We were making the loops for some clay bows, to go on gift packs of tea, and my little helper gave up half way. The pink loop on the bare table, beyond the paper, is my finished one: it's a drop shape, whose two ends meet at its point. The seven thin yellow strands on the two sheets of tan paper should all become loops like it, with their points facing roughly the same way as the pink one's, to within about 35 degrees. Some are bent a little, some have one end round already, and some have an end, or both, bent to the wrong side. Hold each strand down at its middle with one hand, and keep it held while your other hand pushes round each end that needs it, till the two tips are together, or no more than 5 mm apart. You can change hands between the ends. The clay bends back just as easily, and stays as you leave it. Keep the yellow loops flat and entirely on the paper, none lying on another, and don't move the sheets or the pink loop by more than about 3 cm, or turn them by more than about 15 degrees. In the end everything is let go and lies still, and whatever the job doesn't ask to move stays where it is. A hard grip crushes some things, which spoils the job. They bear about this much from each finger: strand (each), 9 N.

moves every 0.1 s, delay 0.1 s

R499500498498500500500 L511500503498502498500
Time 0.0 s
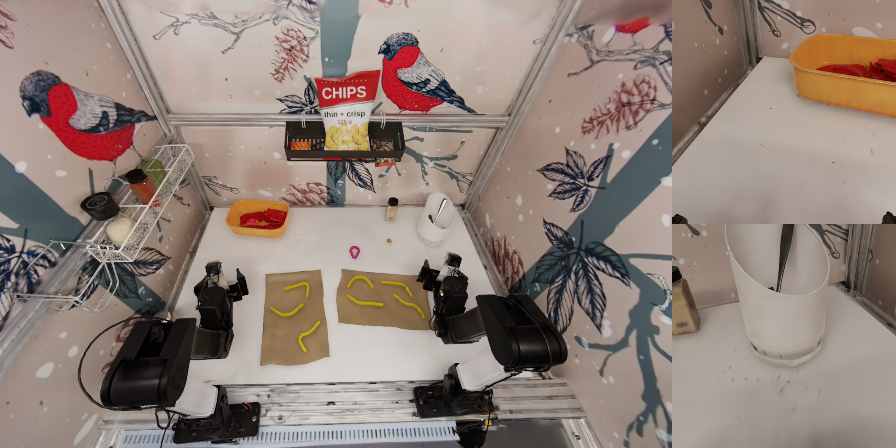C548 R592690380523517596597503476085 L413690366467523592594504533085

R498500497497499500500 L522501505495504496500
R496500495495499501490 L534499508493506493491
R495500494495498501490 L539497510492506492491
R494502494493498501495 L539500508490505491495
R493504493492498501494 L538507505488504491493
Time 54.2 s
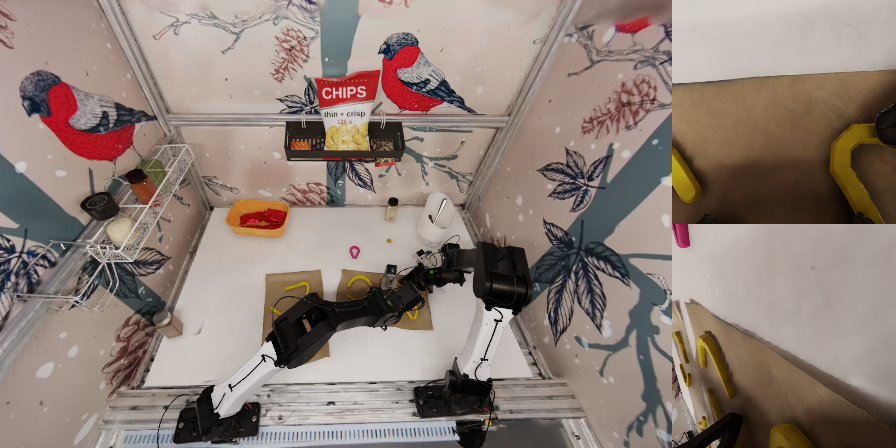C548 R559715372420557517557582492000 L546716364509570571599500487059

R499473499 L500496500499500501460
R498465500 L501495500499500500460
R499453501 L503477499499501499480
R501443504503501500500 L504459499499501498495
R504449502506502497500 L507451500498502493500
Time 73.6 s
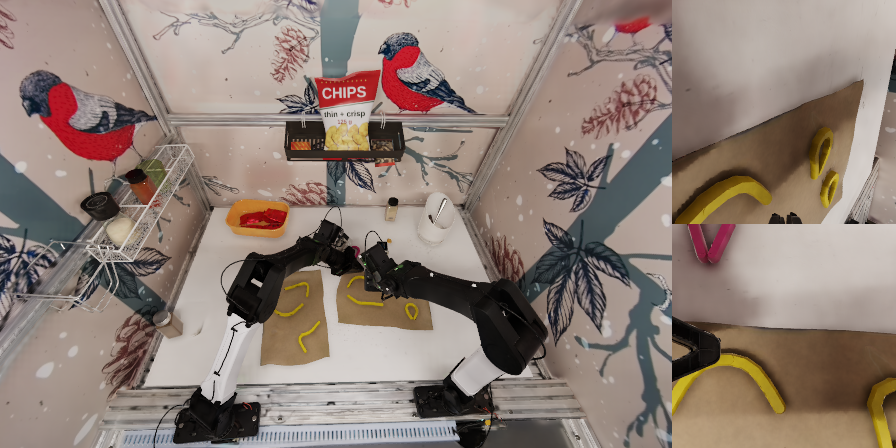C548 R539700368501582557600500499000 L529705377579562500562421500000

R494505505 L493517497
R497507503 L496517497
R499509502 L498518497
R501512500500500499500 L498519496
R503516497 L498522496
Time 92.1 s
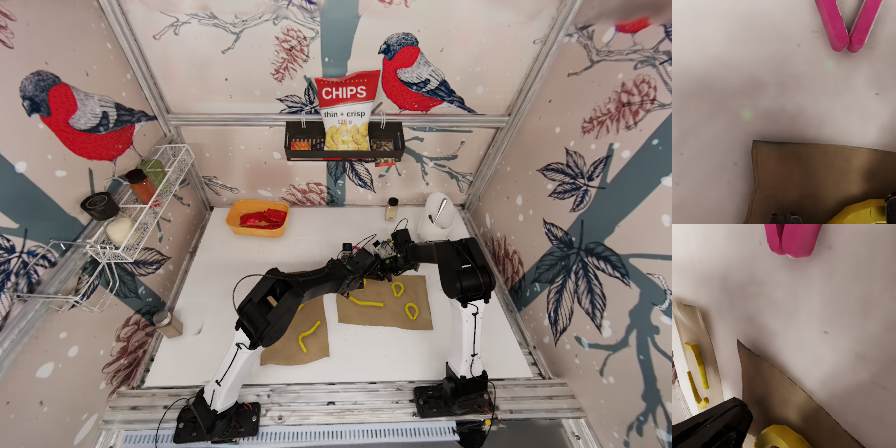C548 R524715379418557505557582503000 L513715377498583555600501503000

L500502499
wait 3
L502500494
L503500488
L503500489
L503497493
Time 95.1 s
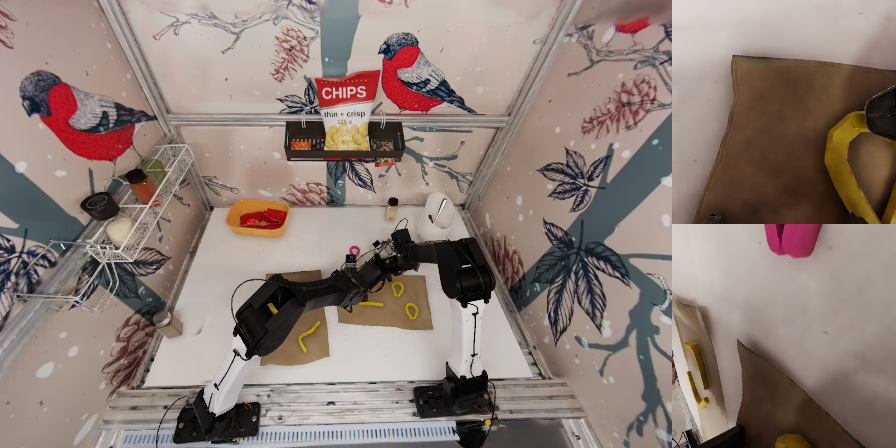C548 R524715379418557505557582503000 L515717366498584554600501502054

L496497504
L497497503
L497497503
L497497503
L497497503
L497497503
L498497504
L498497503
L499498503
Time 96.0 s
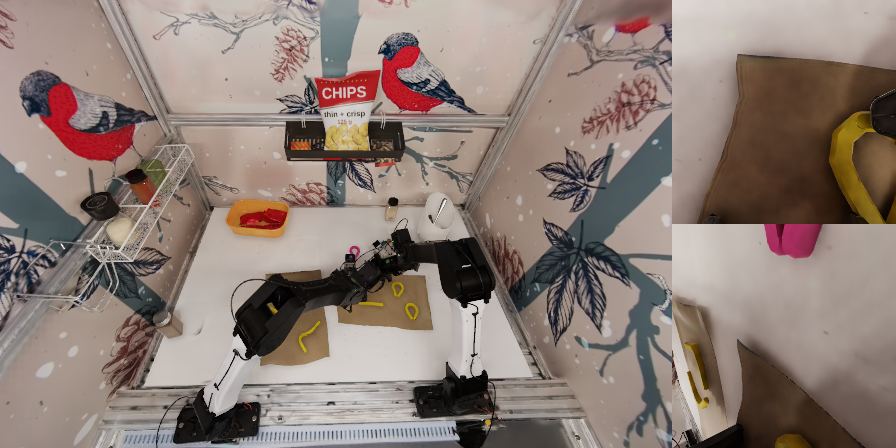C548 R524715379418557505557582503000 L514717366497584554600502503054

L500498503
L501498503
L501498502
L502498502
L503498502
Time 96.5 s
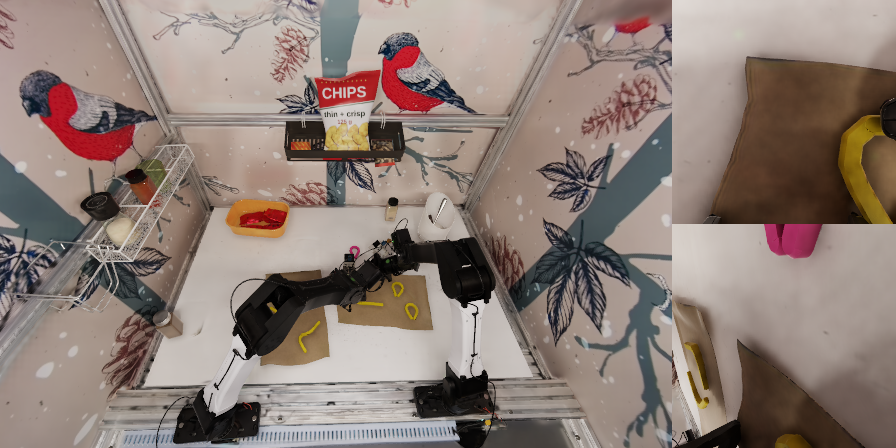C548 R524715379418557505557582503000 L513716367496584554600503504054

L503498501
L504498501
L504498501
L504498501
L504498501
L504499501
L503499501
L503499500
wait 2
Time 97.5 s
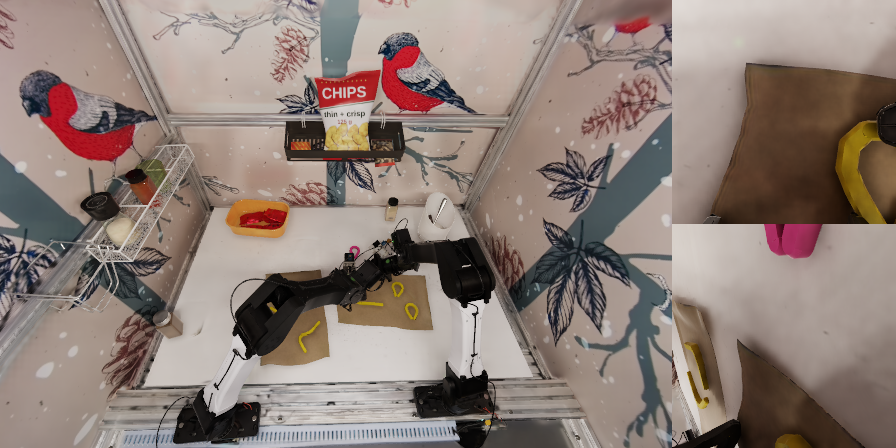C548 R524715379418557505557582503000 L514716367496584555600502504054

hold
R499486500 L500499500500501500460
R498471500 L500497500500501500460
R498465500 L500496500500501500466
R498453500 L500479499500501500485
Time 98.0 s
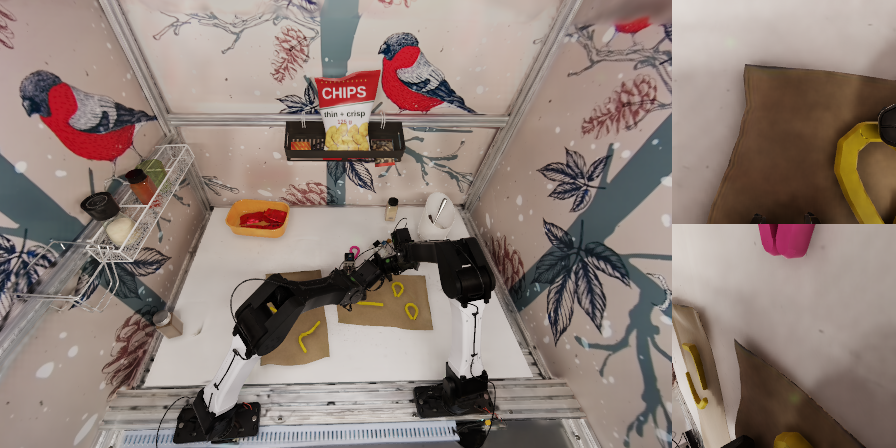C548 R525715379420559504559580500000 L514716367496584555600502504009

R496441500503499503500 L500460499
R493443503504499505500 L499448498
R492451503506499506500 L498445497
R492464500505498506500 L494467494498501502500
R493470499504498506500 L491490492496501505500
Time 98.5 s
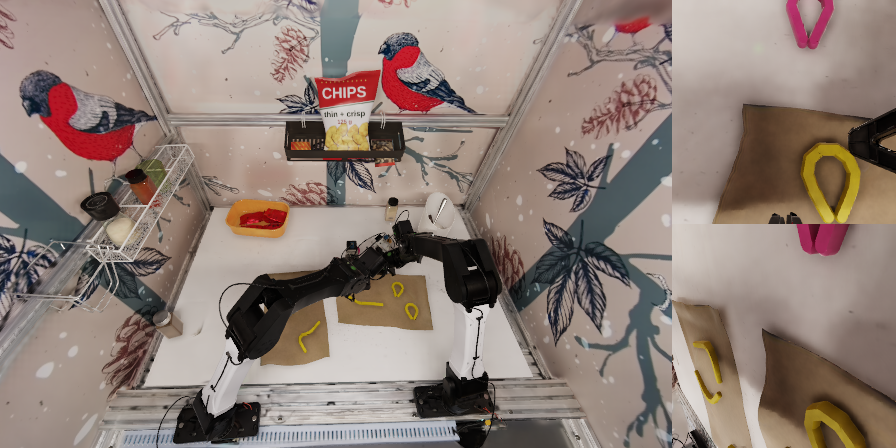C548 R526708379422563504563578498000 L516700370500581558600497504000

R492470500504498506500 L489507491495501506500
R491469501505498507500 L492509492496501505500
R492467495507498507500 L495506488497501504500
R493468487508499507500 L496504481497501503500
R497484472505499505500 L497503472497501503500
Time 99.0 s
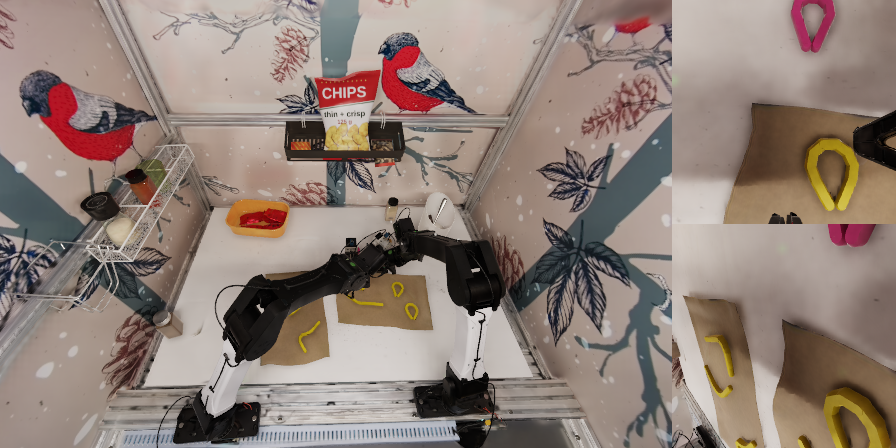C548 R525702378421561505561579501000 L515698368498582557600499504000

R499502461501500504500 L499502463498501502500
R500510467 L499500468
R500511468 L498500469
R499507470502501503500 L496501471500498501500
R499505472502501503500 L494503473
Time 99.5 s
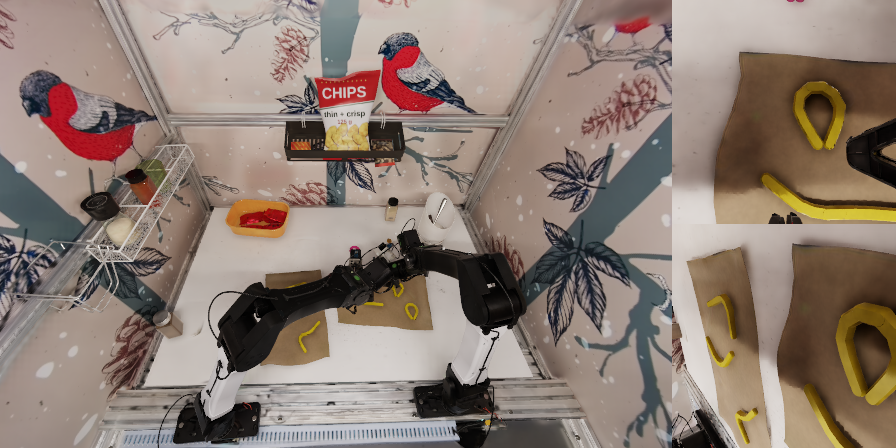C548 R526702364420560505560580502000 L517698357500584555600500500000

R499508478502501503500 L495504477500499501500
R499512487503501502500 L495505482
R499516488 L495506487501498500500
R499512492 L496505491
R499510497501500502500 L497507495
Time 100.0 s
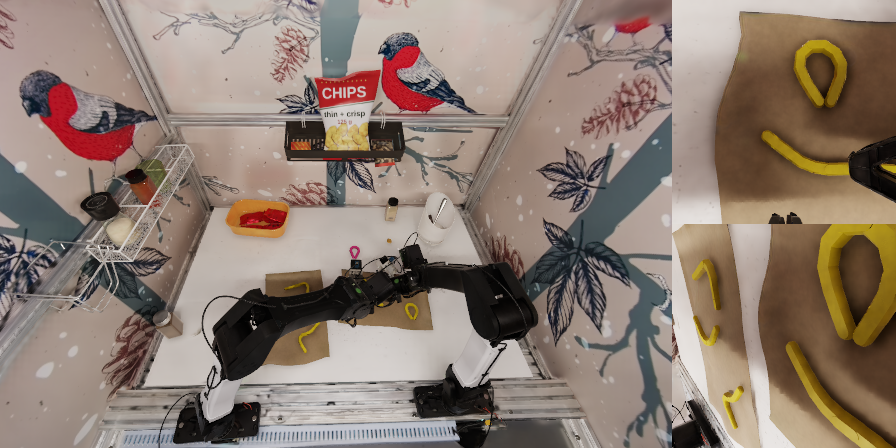C548 R527706354419559506559581502000 L517699349499584554600501500000

R499510500 L497508498
R499512499500501501500 L497509499
R500516497498501500500 L497511499
R500519495496501500500 L497511499500499501500
R500520495495500500500 L497513498
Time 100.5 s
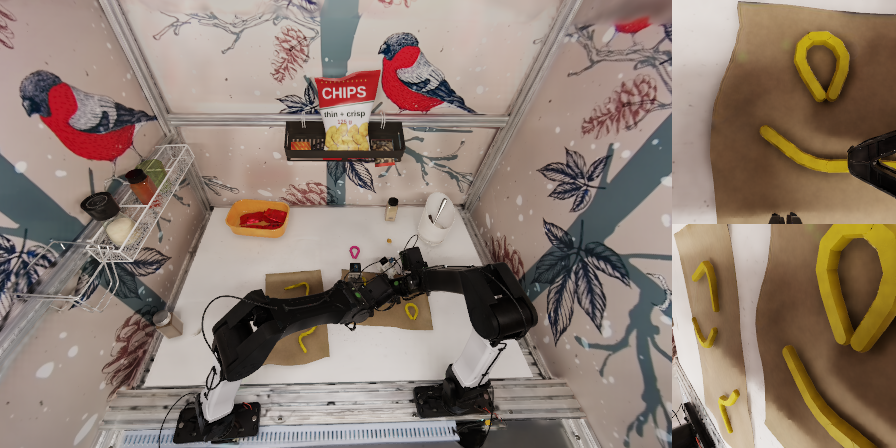C548 R526708355419558508558581505000 L517702348500584555600500500000

R501520495495500500500 L496514498
R501516495496500500500 L496514498
R500512496 L495514497499499503500
R500510496 L496513498499499503500
R500510496 L495513497499499503500
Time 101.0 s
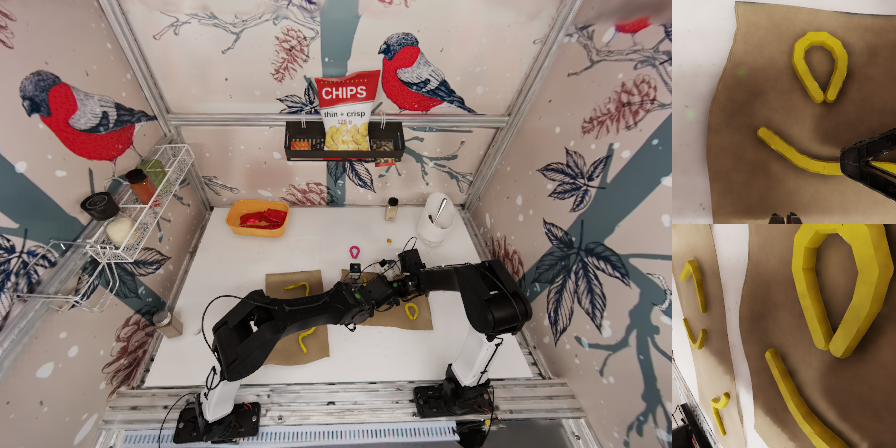C548 R526710355419558507559581503000 L517702348501583555600499500000

R501510495 L495513497499499503500
R501510495 L495512497499499503500
R501509495 L496512498499499503500
R500505497 L497510498
L498508499
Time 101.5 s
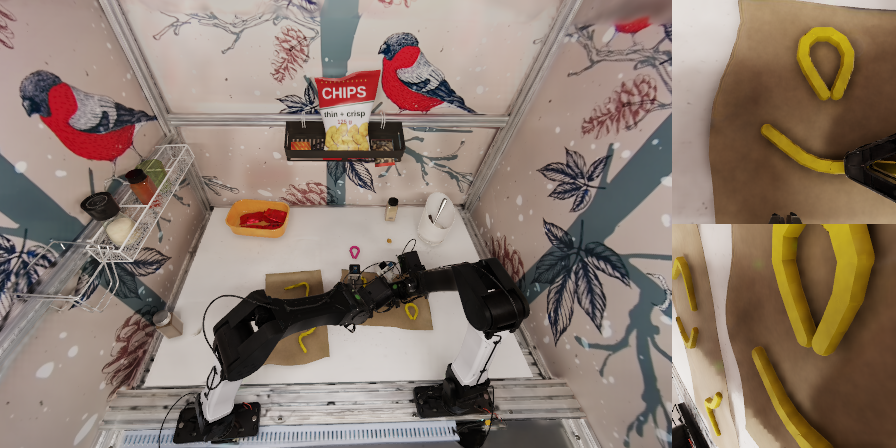C548 R527713354419559506559581502000 L516704348499583555600500501000

L498504499
hold
hold
hold
hold
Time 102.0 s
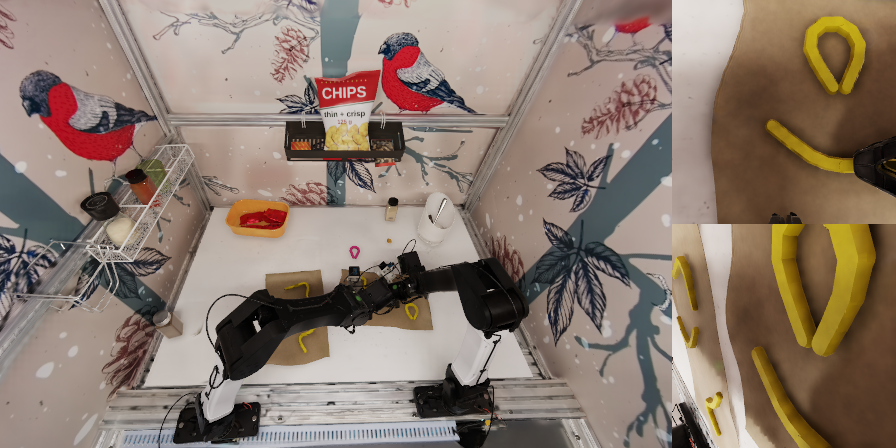C548 R526713354419558506558581502000 L516705348498584555600502501000

R501503499 L504498509501500499500
R501505499 L506498518502500498500
R501506500 L508501532
R501505501 L508502541
R500503502 L506501538
R500503502 L506501531
R500504501 L509500524500503498500
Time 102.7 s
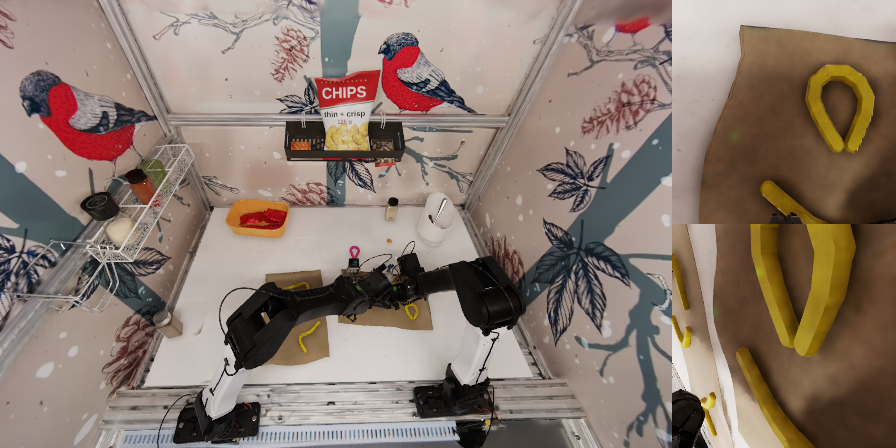C548 R526715353419558505558581501000 L516708358496583556600502504000

R501504501 L510499517499503498500
R502504501 L506504512499502498500
R502504501 L503507507498502499500
R502504500 L502510505498502499500
R502504500 L502509504498502499500
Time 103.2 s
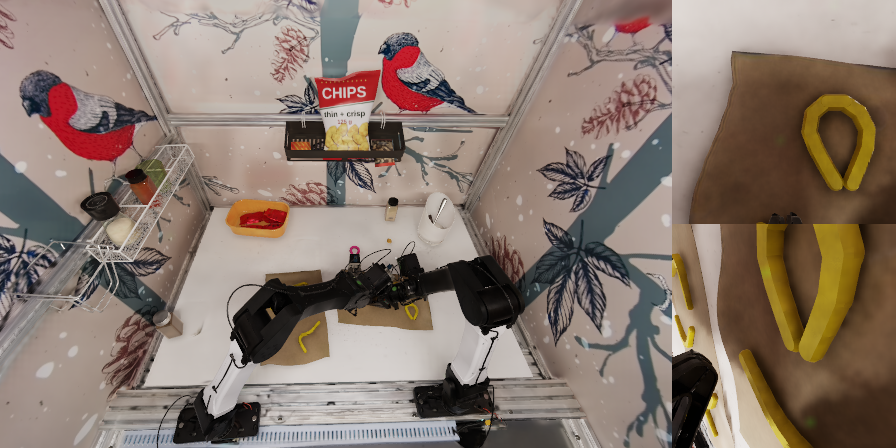C548 R526715353418557505557582502000 L517710363496582557600502503000

R503504500 L502506504498502499500
R502504500 L501504503498502499500
R502504500 L501503502498502499500
R502503500 L501503502498502499500
R502503500 L501503502497502499500
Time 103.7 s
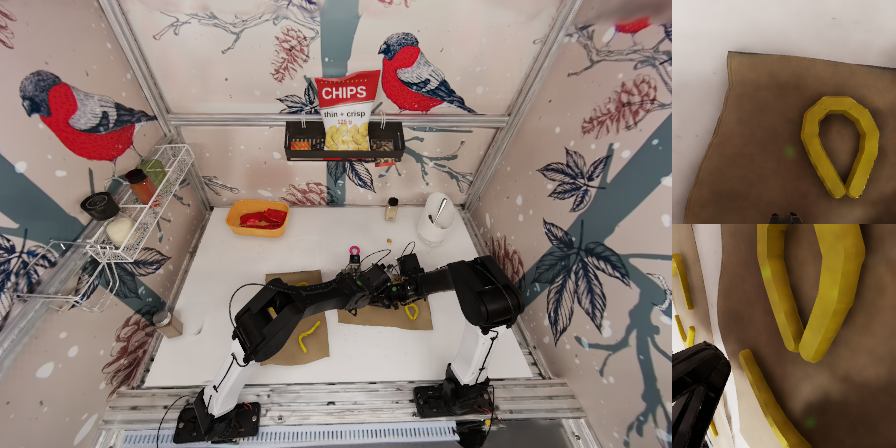C548 R526715353418557505557582502000 L517711363496582557600502503000

R502503500 L500504501497502499500
R502503500 L500506501
R502503500 L501507501
R501503500 L502508500
R501502499 L501510499
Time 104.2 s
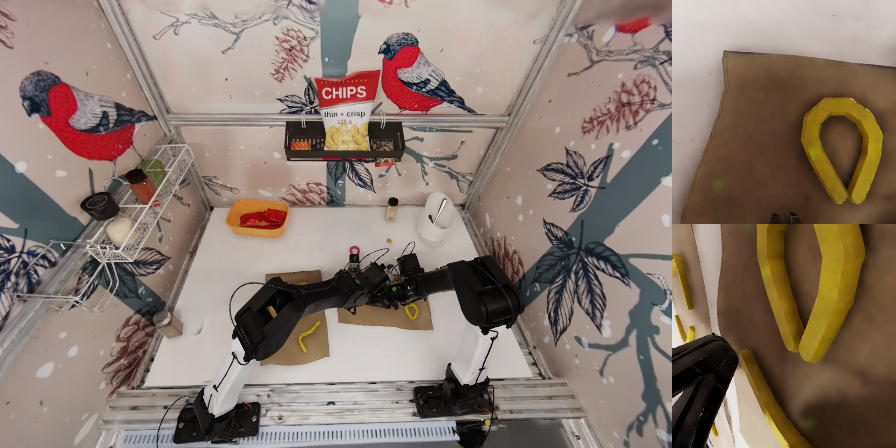C548 R526715353418557505557582502000 L517713364498583555600501502000

R501502500 L500511499
R501502500 L500508499
R501502500 L500504500
R501502500 L501501500
R501502500
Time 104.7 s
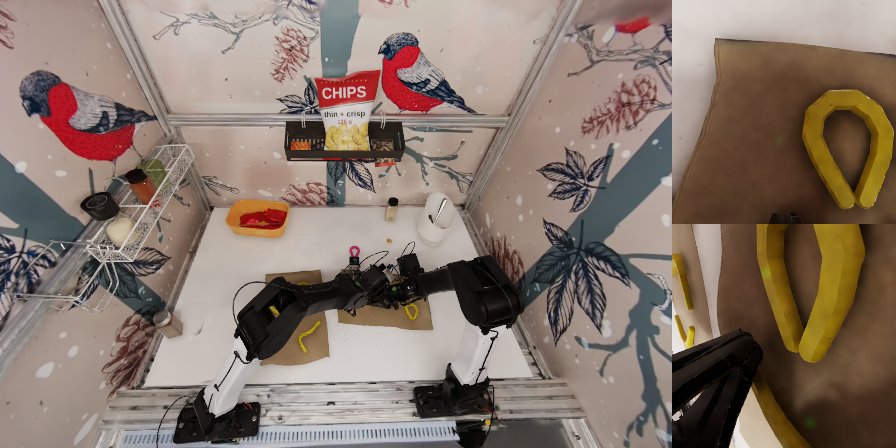C548 R526715353418557505557582502000 L517716364498584555600502502000

R501502500
R501502500
R501502500
R501502500
R501502499
R501502499 L496501495
R501502499 L492501490
R501502500 L493499491
R501502500 L495497492
R501502499 L495497493
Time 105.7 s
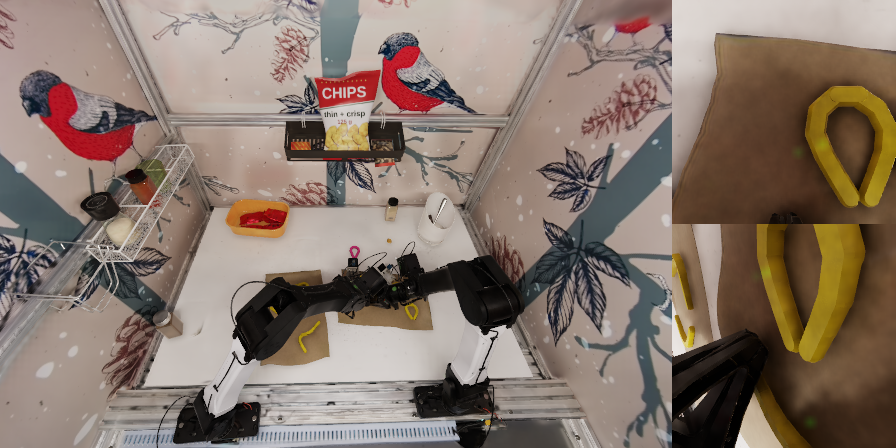C548 R526715353418557505557582502000 L517717363500583556600500502000

R501502499 L494497493
R501502499 L493497493
R501502500 L493497493
R501502500 L493498494
R501502499 L495497496
R501502500 L495499492
R501502499 L493500487
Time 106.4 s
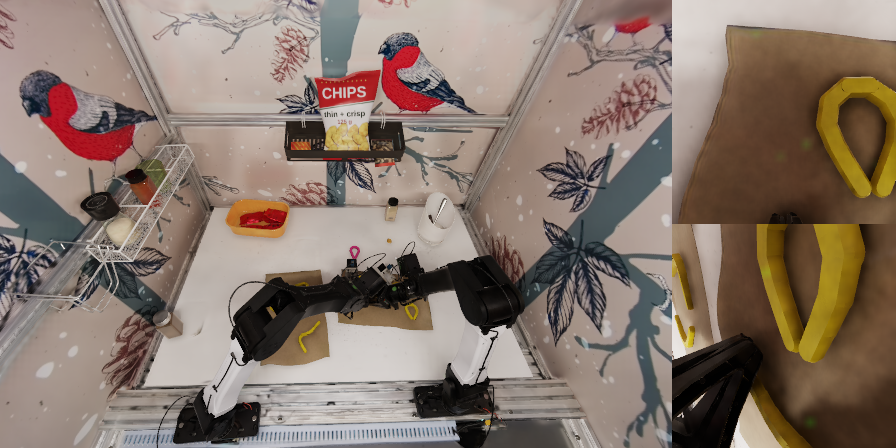C548 R526715353418557505557582502000 L515717362498583555600501502000

R501502499 L494500483
R501502500 L498500482
R501502500 L502500483
R501502499 L504500483
R501502500 L507500483
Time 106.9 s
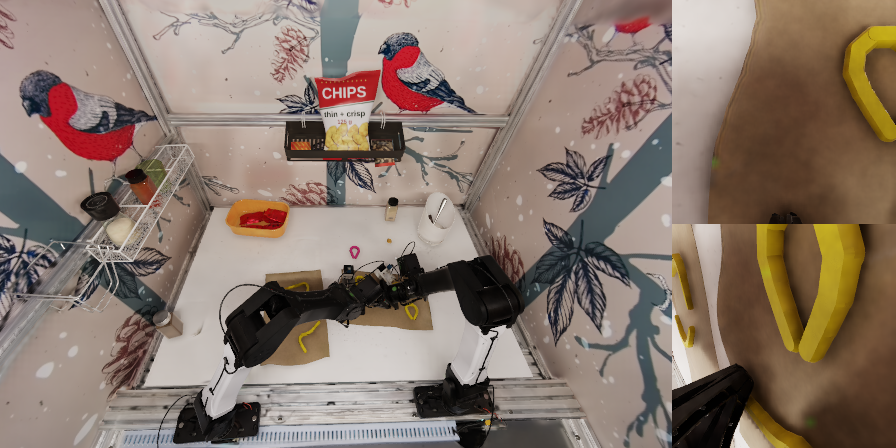C548 R526715353418557505557582502000 L512716355497584554600503502000

R501502499 L509500483
R501502499 L509500484
R501502500 L509500484
R501502500 L509500485500500498514
R501502500 L509500487500500498509
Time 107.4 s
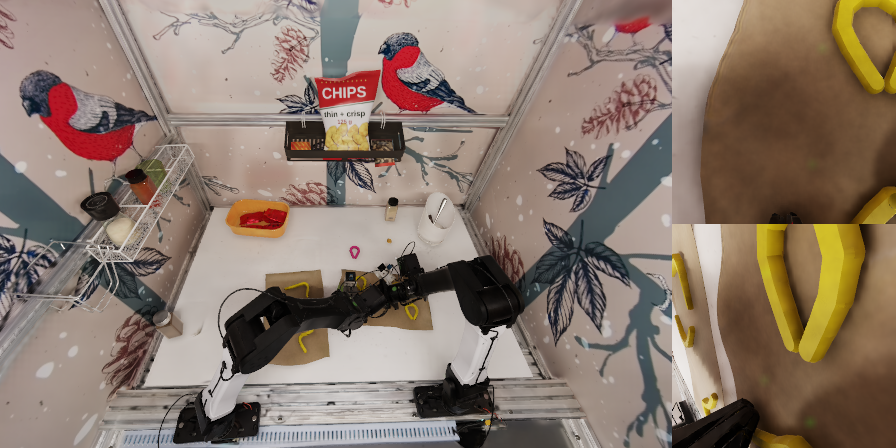C548 R526715353418557505557582502000 L513716349496583555600503502001

R501502499 L508499489500500498516
R501502499 L507499491500500498509
R501502499 L506499492500500498517
R501502500 L507499492500501497511
R501502499 L506499490499501497505
